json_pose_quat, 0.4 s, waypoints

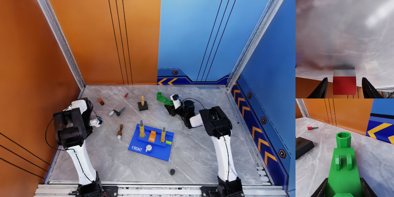R 548 -88 26, 74 62 -25, 64 -76 -1, 46. L 309 456 29, -27 32 -91, -76 -65 0, 58. Camera -135 49 872, 66 1 -75, 1 -100 -1
{"right": {"position": [0.548, -0.088, 0.026], "rotation": [0.212, -0.745, -0.270, -0.573], "gripper": 0.046}, "left": {"position": [0.309, 0.456, 0.029], "rotation": [0.090, -0.887, 0.408, 0.194], "gripper": 0.058}}

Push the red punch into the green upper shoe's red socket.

{"right": {"gripper": 0.000}, "left": {"rotation": [0.090, -0.888, 0.408, 0.193], "gripper": 0.000}}
